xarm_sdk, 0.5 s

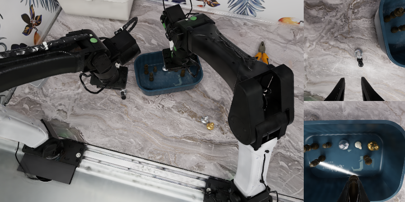R 363 -29 99, 21 7 -98, 41 -91 2, 12. L 239 156 113, 22 7 -97, 14 -99 -4, 28. Camera -49 -50 722, 39 11 -92, 25 -97 -1
right.set_servo_cartesian([363.4, -28.9, 99.4, 178.7, -12.6, 24.5])
right.set_gripper_position(111)
left.set_servo_cartesian([238.6, 156.3, 113.3, -177.6, -12.9, 7.2])
left.set_gripper_position(258)

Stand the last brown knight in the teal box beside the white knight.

right.set_servo_cartesian([371.1, -20.8, 78.0, 179.9, -12.4, 25.3])
right.set_gripper_position(0)
left.set_servo_cartesian([238.7, 145.8, 91.9, -179.7, -13.5, 6.4])
left.set_gripper_position(263)
